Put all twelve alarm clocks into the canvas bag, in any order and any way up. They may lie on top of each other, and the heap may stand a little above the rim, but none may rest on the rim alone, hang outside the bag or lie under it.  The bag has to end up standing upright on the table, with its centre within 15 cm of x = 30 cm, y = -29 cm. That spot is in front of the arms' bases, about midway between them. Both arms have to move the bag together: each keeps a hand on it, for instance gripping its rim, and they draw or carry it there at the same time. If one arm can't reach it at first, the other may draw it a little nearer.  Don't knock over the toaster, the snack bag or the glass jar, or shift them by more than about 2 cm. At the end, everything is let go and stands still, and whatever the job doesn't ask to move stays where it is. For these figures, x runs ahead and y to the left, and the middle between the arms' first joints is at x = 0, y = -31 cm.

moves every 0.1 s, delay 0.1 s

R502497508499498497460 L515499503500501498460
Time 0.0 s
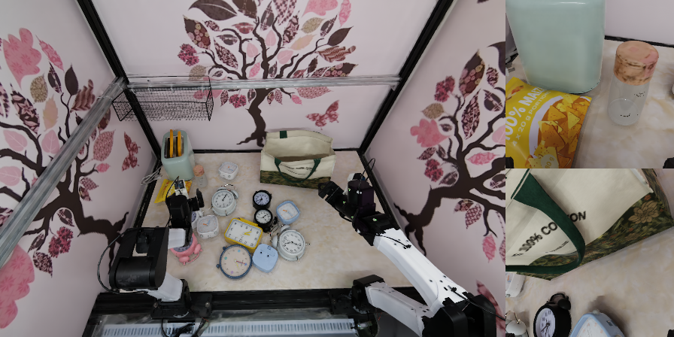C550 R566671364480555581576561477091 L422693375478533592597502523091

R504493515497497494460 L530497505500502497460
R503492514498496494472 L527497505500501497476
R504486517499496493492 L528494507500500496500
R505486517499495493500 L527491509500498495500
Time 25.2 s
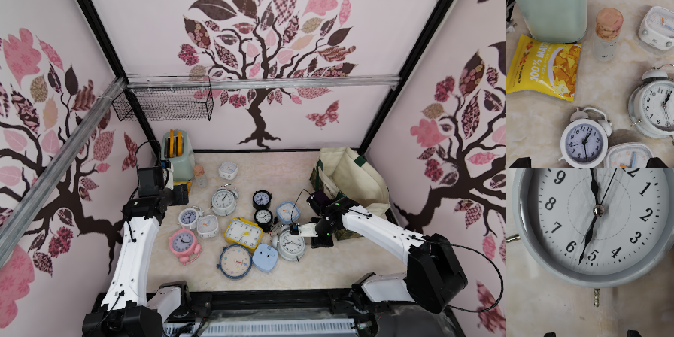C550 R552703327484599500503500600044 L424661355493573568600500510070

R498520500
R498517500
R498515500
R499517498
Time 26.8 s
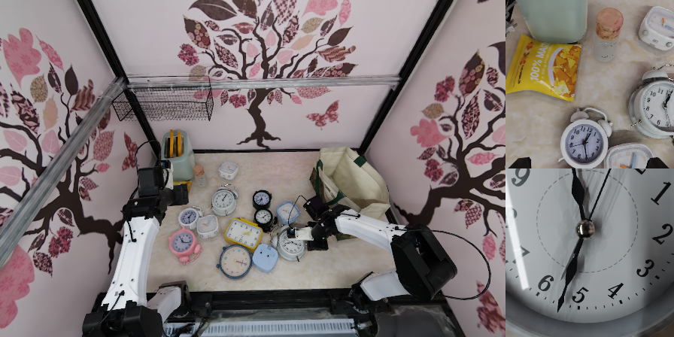C550 R551714328484599500504500600044 L424661355493573569600500510070

hold
hold
hold
hold
R500500499500499500460
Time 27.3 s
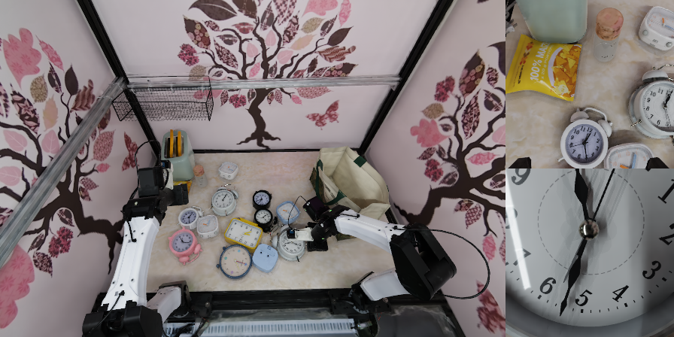C550 R551714328484599500504501600044 L424661355493573569600500510070

R500500499500499500460
R500500499500499500478
hold
hold
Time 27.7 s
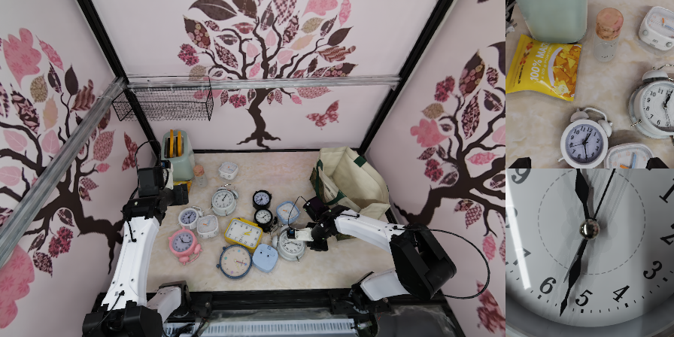C550 R551715328484599500504501600005 L424661355493573569600500510070

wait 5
R500489499
R500478499499500500497
R499458500
R498439503
R497423507504500502497
R498417506505501503497
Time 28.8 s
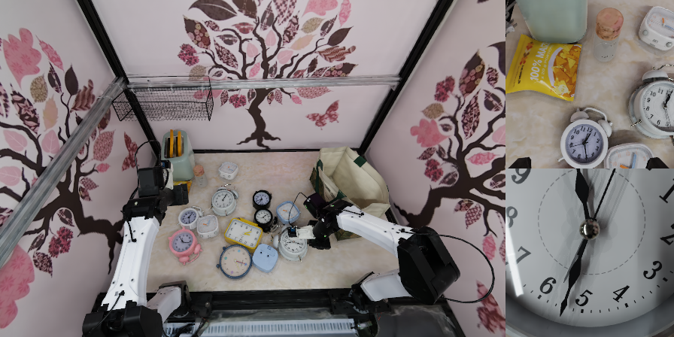C550 R551705327486599497504503600005 L424661355493573569600500510070

R510420508505505502497
R521424510505509502497
R531429516506513502497
R537431521509515502497
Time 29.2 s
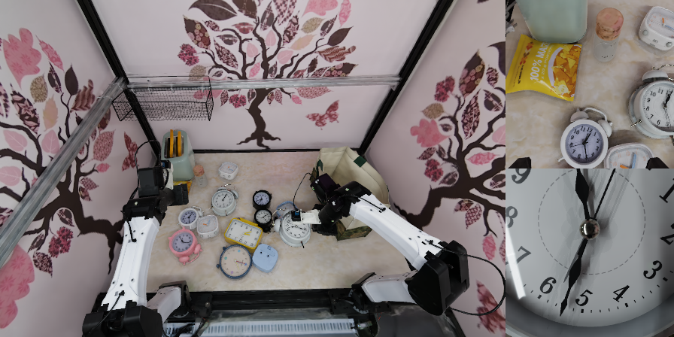C550 R552682332482598503508498600005 L424661355493573569600500510070

R539433525511516503497
R541435526512516503497
R545440529513517503497
R546447532512517503497
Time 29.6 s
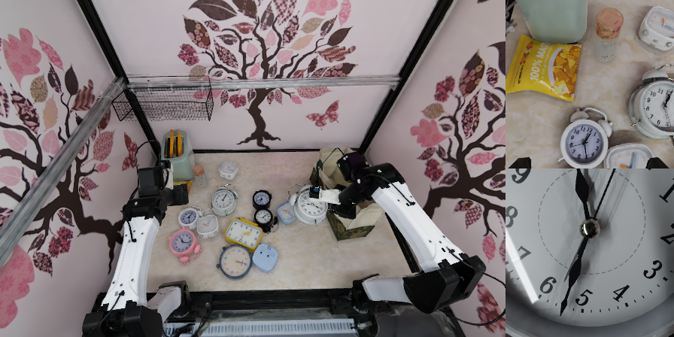C550 R564663341482597517526489596005 L424661355493573569600500510070

R543461531510515503497
R538470530508512503497
R532475527508510503497
R531477527508510503497
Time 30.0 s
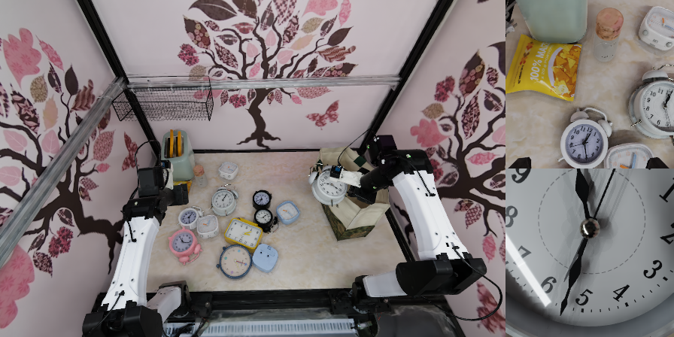C550 R579654350486596526543483589005 L424661355493573569600500510070

R533478528509510503497
R527480524509508503497
R528487525507508502497
R529492525506509502497
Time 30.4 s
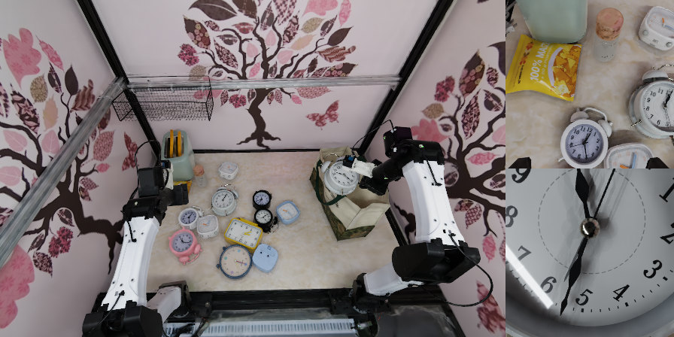C550 R589651357488595529552481583005 L424661355493573569600500510070

R523492522506508502497
R524500523505508500497
R523506525504509499497
R519502523506507498497
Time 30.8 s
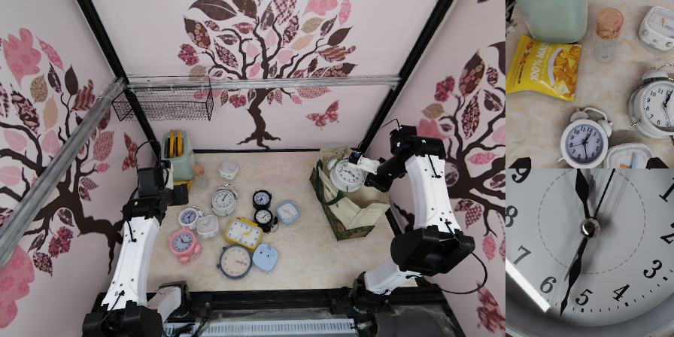C550 R596655361489596526558485580005 L424661355493573569600500510070

R519512521504509497497
R518522518502510496497
R515518515502509497497
R513522516502509497497
